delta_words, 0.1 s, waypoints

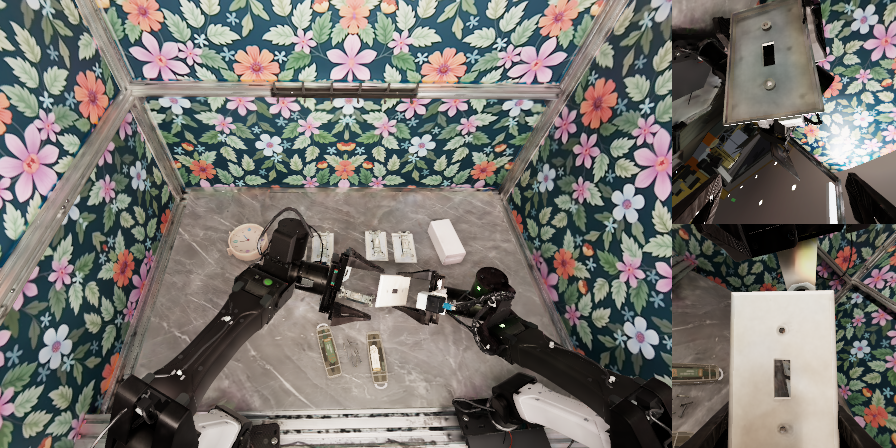R 153 700 359, -95 13 28, 16 -58 80, 66. L 76 605 305, 97 16 -18, 24 -73 64, 91. Camera 923, 1 79 61, 100 -2 0

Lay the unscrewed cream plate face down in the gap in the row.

R left 10 up 40 near 20 tipaway 8 ccw 4 tipleft 8 close 41 L right 1 up 4 near 1 cw 1 open 1
